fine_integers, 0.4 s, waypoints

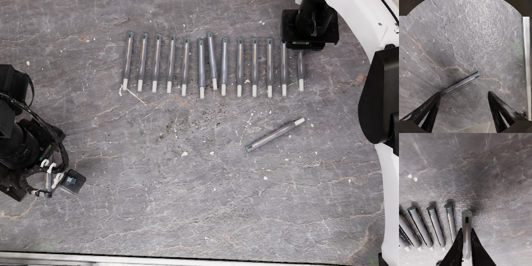R 464 -199 34, -2 -1 -100, -6 -100 1, 13. L 220 292 56, -4 -4 -100, -87 49 1, 85. Camera 6 13 838, 33 -1 -94, -2 -100 0
46424,-19918,3377,31332,-886,-251,1286,21987,29162,5577,15664,-26610,231,8532

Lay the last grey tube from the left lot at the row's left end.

46420,-19919,2264,31389,-869,-251,0,22212,29147,3631,15715,-26680,282,8531
